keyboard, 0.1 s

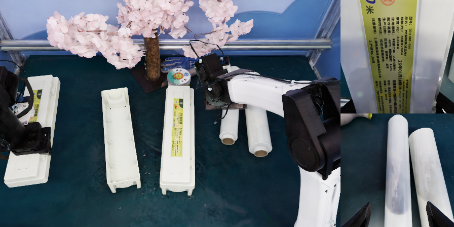R 179 651 580, 33 75 57, 94 -28 -18, 74. L -348 601 359, -2 99 11, 99 0 13, 86. Camera 739, 0 78 63, 100 0 0

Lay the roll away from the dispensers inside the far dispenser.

R> d2 f8 w10 j1 x1 L> x42
